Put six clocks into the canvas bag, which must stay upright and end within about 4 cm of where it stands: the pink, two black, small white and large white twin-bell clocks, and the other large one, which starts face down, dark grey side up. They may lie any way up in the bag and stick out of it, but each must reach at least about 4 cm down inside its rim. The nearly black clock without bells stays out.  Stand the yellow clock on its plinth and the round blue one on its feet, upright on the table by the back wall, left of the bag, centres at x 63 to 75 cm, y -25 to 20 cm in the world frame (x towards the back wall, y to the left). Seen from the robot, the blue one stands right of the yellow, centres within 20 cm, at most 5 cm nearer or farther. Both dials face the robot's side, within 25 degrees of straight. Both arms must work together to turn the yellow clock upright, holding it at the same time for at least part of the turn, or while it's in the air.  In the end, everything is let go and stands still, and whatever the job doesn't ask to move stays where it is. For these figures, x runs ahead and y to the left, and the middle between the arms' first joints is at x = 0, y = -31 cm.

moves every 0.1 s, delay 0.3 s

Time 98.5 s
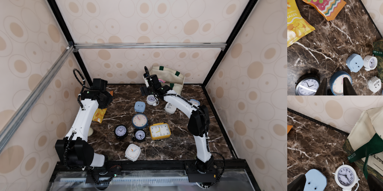C551 R506668406469561573589491545093 L442664371503586551567460562023

R485522417489482493500
R493523415488482492500
R497524414487481492500
R504522414486481492500
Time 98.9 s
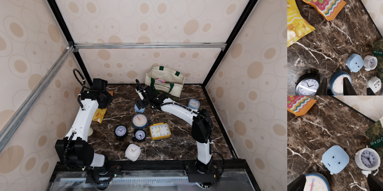C551 R497678382463571559578490562093 L442664371503586551567460562023

R508522415486482492500
R513517422486483492500
R515514428487485493500
R515513442489487495500
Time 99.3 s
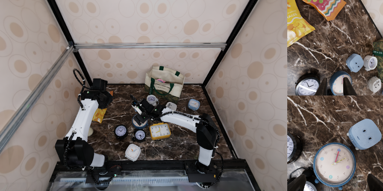C551 R495690356462583541564492576093 L442664371503586551567460562023

R515514452491490496500
R511508469494493499500
R507500481496496500500
R504493489498497502500
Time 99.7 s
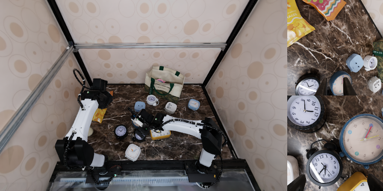C551 R498697337464590524552497586093 L442664371503586551567460562023

R502490492500498502500
R503490492500498502500
R503489493
R503491493
